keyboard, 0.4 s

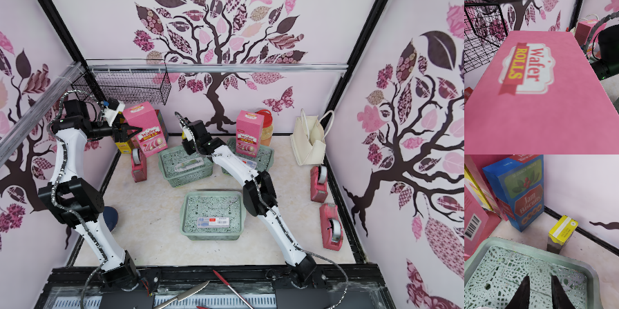R -204 702 656, -56 54 63, 75 1 66, 22. L -380 552 603, 75 35 56, 60 -1 -80, 61. Camera 891, 0 77 64, 100 0 0

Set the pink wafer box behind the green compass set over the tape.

R> a8 f19 w8 i1 x22 L> x40
